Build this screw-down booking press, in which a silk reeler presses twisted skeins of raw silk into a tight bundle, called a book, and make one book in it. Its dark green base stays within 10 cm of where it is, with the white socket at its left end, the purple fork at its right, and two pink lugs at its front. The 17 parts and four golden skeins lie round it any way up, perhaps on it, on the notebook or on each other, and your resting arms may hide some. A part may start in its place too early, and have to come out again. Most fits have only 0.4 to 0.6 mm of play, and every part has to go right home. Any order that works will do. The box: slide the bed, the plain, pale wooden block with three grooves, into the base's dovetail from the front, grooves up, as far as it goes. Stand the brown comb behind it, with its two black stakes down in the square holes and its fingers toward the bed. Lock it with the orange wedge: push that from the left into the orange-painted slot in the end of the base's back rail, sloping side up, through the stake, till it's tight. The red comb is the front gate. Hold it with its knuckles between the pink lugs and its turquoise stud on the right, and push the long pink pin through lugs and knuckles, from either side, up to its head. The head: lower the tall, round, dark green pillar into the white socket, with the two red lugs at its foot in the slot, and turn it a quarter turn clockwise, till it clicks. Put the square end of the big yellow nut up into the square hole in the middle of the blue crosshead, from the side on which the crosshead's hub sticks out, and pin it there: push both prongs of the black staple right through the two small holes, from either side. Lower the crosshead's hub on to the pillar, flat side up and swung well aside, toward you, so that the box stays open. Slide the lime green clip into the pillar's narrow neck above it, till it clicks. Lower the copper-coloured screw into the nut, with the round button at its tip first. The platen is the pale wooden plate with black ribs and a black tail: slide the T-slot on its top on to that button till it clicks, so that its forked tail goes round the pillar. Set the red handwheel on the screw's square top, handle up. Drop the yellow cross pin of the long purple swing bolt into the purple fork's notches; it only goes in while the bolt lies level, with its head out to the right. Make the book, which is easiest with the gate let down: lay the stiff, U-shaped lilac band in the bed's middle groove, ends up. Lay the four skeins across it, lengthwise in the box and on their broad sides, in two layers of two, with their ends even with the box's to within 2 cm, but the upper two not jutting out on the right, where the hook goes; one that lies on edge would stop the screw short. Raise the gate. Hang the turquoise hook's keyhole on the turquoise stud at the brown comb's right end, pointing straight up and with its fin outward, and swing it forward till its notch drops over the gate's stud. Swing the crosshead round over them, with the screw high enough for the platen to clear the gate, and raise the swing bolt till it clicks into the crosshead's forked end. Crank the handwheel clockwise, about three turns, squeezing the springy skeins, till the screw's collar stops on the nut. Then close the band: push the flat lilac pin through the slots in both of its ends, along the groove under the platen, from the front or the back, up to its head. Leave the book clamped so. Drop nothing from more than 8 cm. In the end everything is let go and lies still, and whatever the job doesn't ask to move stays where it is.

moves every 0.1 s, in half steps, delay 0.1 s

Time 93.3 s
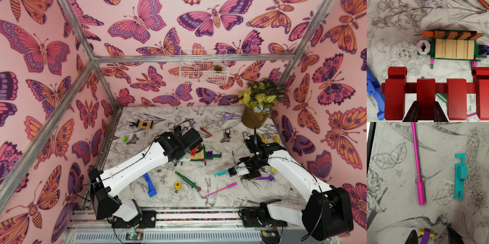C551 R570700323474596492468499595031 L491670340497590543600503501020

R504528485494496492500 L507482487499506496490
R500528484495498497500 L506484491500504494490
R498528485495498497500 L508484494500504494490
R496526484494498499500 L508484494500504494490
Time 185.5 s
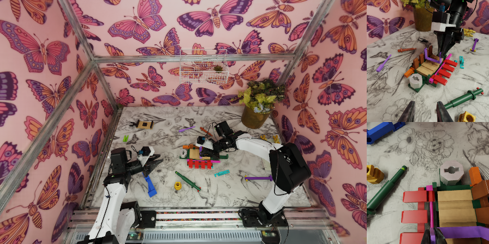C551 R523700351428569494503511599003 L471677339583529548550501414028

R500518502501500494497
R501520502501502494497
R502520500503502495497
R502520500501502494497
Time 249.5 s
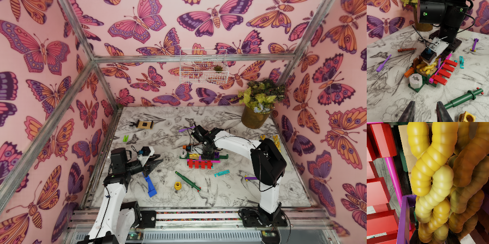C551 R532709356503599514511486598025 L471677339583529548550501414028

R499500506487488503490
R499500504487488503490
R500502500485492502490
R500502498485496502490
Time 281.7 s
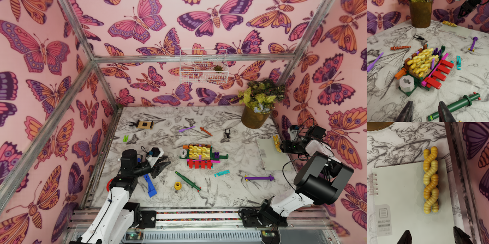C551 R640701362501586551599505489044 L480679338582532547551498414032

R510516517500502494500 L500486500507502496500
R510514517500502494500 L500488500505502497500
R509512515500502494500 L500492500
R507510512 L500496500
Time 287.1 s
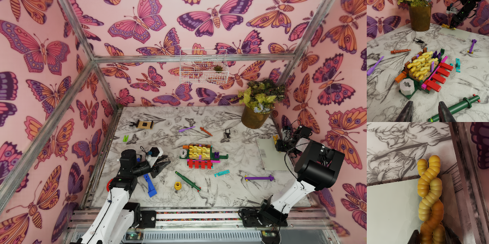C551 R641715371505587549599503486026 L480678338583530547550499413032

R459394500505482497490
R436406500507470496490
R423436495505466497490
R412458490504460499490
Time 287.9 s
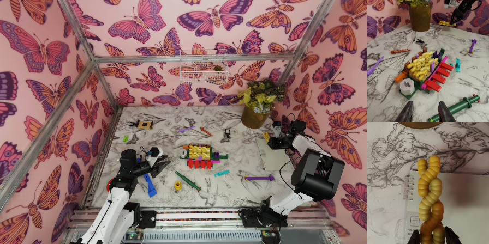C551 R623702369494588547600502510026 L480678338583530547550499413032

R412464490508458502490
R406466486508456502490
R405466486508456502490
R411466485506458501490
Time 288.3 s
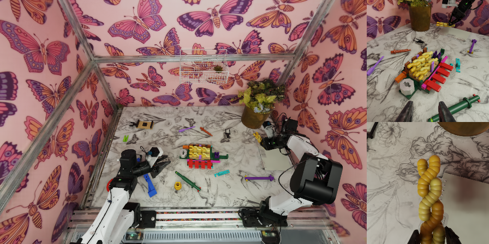C551 R610700368485588546596502529026 L480678338583530547550499413032

R409464485505458503490
R407466484505458503490
R411466483507460504490
R409464485507458504490
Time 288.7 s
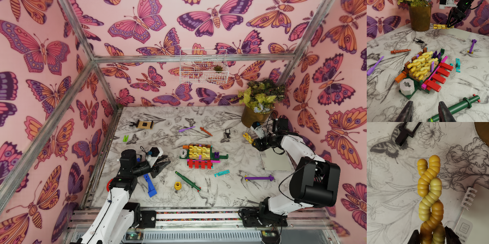C551 R597698366476588542588502547026 L480678338583530547550499413032

R407466482507458506490
R413468484505460505490
R409464483507460506490
R409458485507458504490
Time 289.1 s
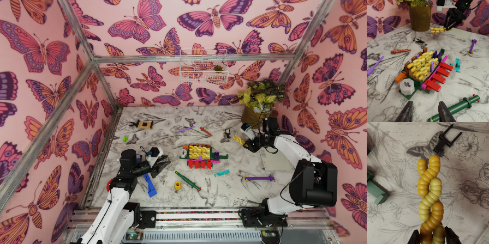C551 R585698364469588536578502562026 L480678338583530547550499413032

R414454488509460504490
R411450492511460507490
R411450494511460507490
R415452495509462506490
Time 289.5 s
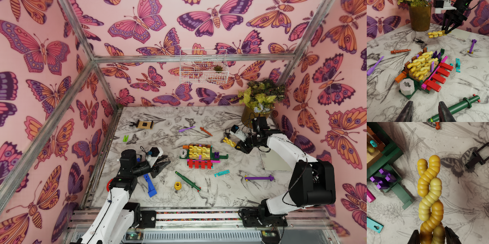C551 R572696362463588529565502576026 L480678338583530547550499413032

R411456492506460508490
R409462491504458507490
R416468489502460507490
R412468488502460507490
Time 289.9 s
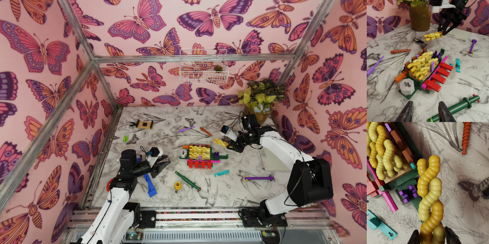C551 R559693361458588523549501587026 L480678338583530547550499413032

R410466487502460507490
R414466488502460507490
R410466487502460507490
R413466484500460506490
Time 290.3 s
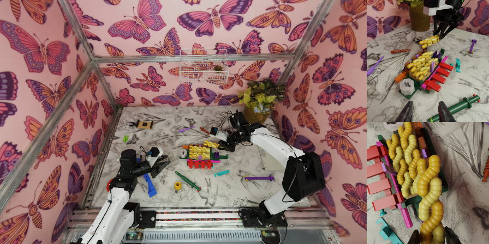C551 R547691360454588515532500595026 L480678338583530547550499413032

R415468484500460508490
R425480485500464508490
R442492485500470508490
R454498486499476506490
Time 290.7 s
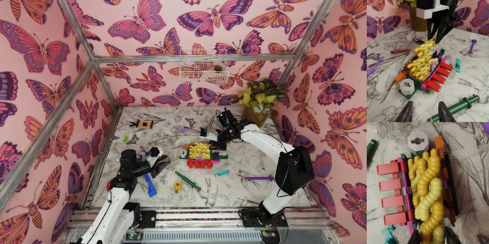C551 R535690359452588507516500599026 L480678338583530547550499413032

R461494490500480508490
R470490496502484509490
R477490500503488511490
R483492504503492511490
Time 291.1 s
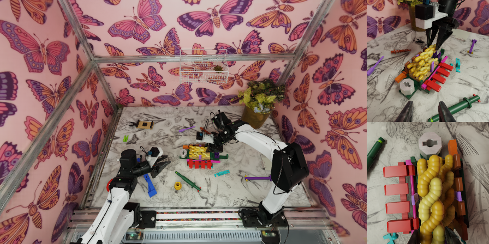C551 R531694357453588503509502600026 L480678338583530547550499413032

R483496502501492511490
R486504498500492508490
R489510495498492508490
R489508493498492508490
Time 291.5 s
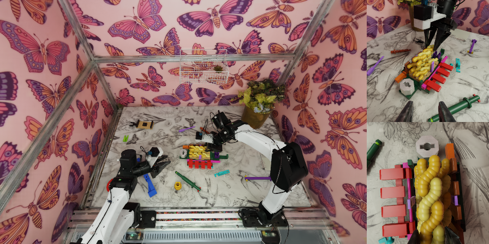C551 R530694359452588504508500600026 L480678338583530547550499413032

R489500493500494508490
R489492495500494508490
R489490495500494508490
R489488495500494508490
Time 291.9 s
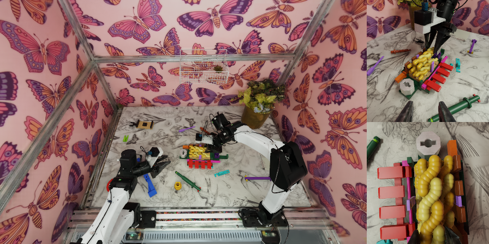C551 R530697359452588504508500600026 L480678338583530547550499413032

R489488493500494508490
R491488494499494506490
R493490496499496504490
R497492497
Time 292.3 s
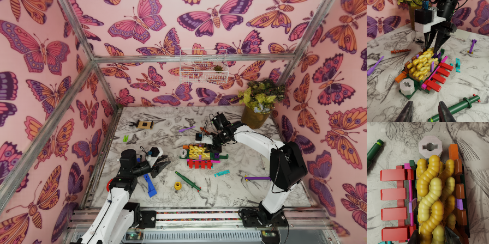C551 R529696358450587502506501600026 L480678338583530547550499413032

R499492498
R500492500
R500494500
R500492502
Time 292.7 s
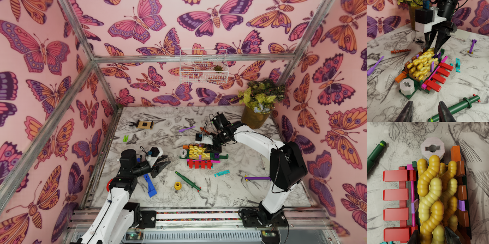C551 R529696358449586501505502600026 L480678338583530547550499413032

R499494504
R499494504
hold
hold
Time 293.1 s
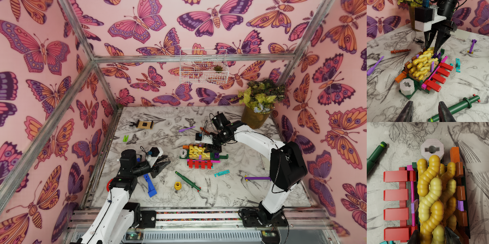C551 R529695358449586502505501600026 L480678338583530547550499413032

hold
R498504500501500504490
R497508497502500507490
R497514495502500507490
R500520492
R500516494
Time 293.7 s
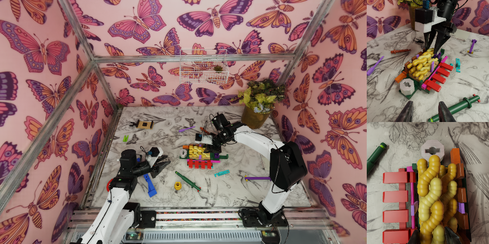C551 R529697358448586501505501600026 L480678338583530547550499413032

R499514496
R499516498
R500514494
R501510496
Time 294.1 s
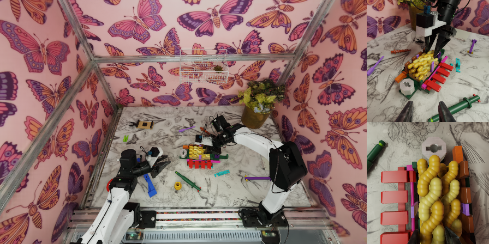C551 R529699357448585502505501600026 L480678338583530547550499413032

R501506496
R501506496
R501506494
R501506494
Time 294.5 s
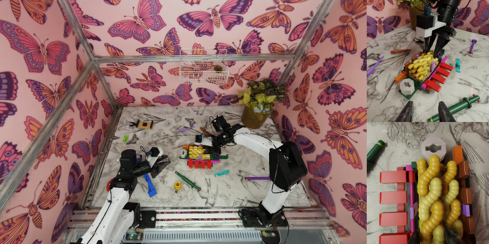C551 R528699358447585502505500600026 L480678338583530547550499413032

R501504494
hold
R500494500
R500496502
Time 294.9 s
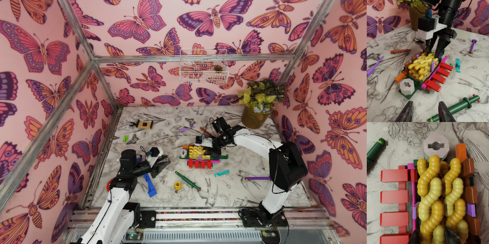C551 R529700357447585502505500600026 L480678338583530547550499413032

hold
hold
hold
R502502500498500500514
R500502498498500500506
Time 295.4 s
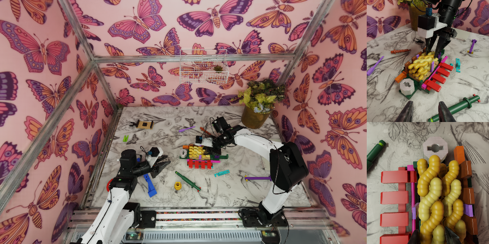C551 R528700357447584503505500600026 L480678338583530547550499413032

R502502500498500500505
hold
hold
hold
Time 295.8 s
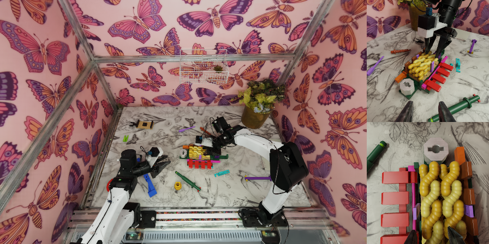C551 R528699357446584502504500600032 L480678338583530547550499413032

hold
R500488500
R500474500
R500456502
R501444502
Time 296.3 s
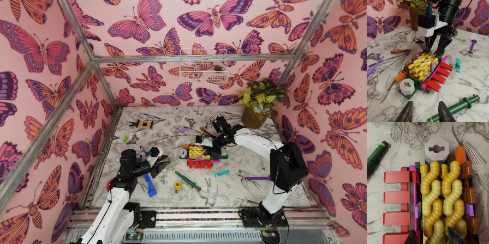C551 R528698357447584501504501600032 L480678338583530547550499413032

R502442499
R503444497
R503458495
R503474495
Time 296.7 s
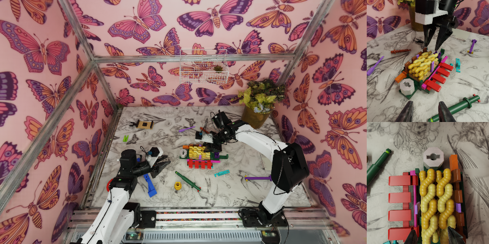C551 R528690358446584502504501600032 L480678338583530547550499413032

R503486495
R503488497
R502486500
R500486500
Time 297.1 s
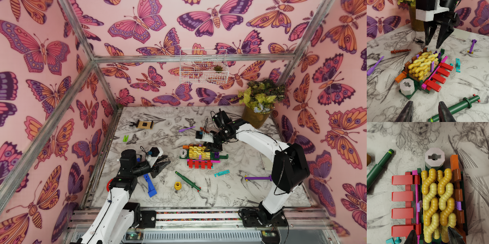C551 R528690357447585501504502600032 L480678338583530547550499413032

R500486502
R499488504
R499492504
hold
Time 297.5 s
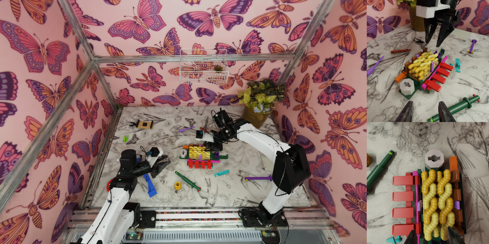C551 R528688357446584502504501600032 L480678338583530547550499413032

hold
hold
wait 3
R500504494504508501468
R499504487503516503468
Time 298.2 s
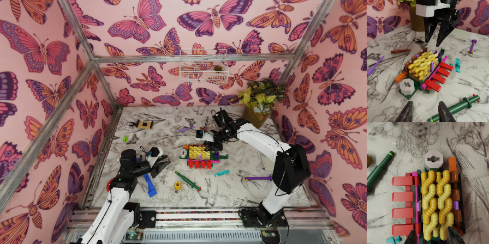C551 R528688357446584502505501600022 L480678338583530547550499413032

R497506479507528506487
R496508474506538508500
R494512476508546510500
R492510482510552511500
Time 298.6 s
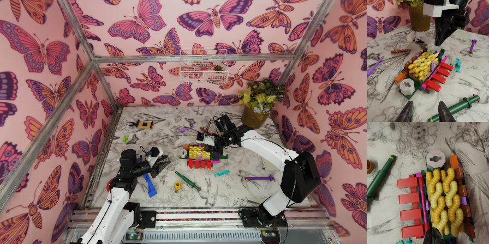C551 R528688351445583510517499599000 L480678338583530547550499413032

R491512487511556513500
R492510490511558513500
R494514492511560513500
R495516495513562514500
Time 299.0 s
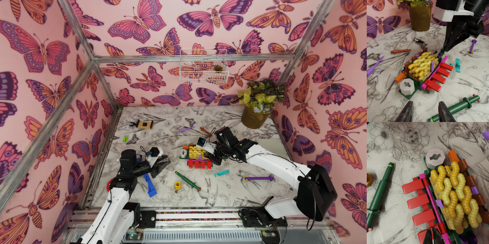C551 R527690344446580525538498592000 L480678338583530547550499413032

R497522495513564516500
R499526496513564516500
R501528496514566516500
R501530496516566517500
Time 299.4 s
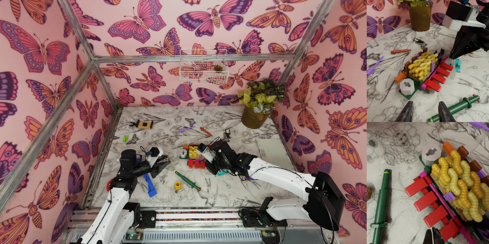C551 R525694337450577540560497580000 L480678338583530547550499413032

R503534497516566517500
R505536497516568519500
R507540498518568519500
R507550496516570517500
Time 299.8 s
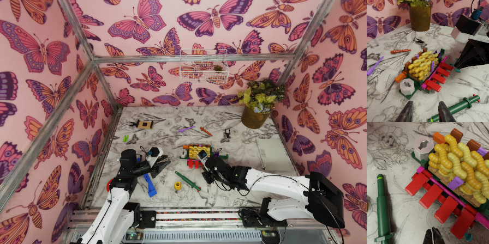C551 R523700331458573555578498563000 L480678338583530547550499413032

R512556493515568514500
R514552493517568515500
R519542497517560515500
R521534499517552513500
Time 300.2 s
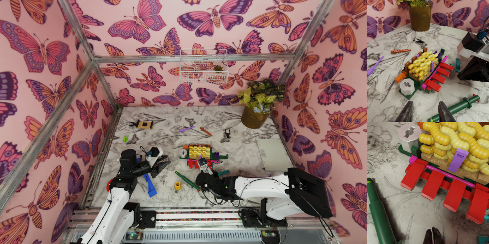C551 R521709326471569566591499541000 L480678338583530547550499413032

R520516509516538510500
R517506513515526508500
R515512531512518503500
R512526540510512501500
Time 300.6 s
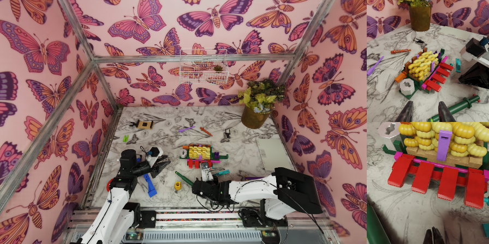C551 R522712325478566572596503526000 L480678338583530547550499413032

R513534555511510499500
R515534562509506496500
R514520557507502496500
R510508550507498496500
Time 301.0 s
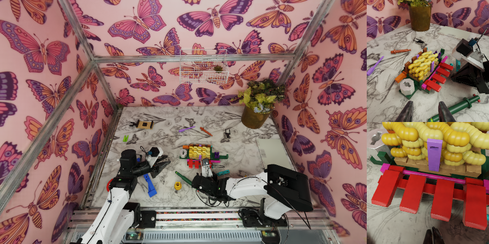C551 R522715333481564574598505521000 L480678338583530547550499413032

R506492533505496495500
R508476527507500496500
R508466525509502496500
R503456521507500498500
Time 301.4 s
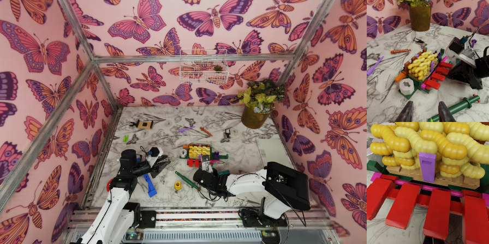C551 R523714337481565574597504522000 L480678338583530547550499413032

R505456528507500498500
R510462532505500495500
R512472534504500493500
R509478535504500493500
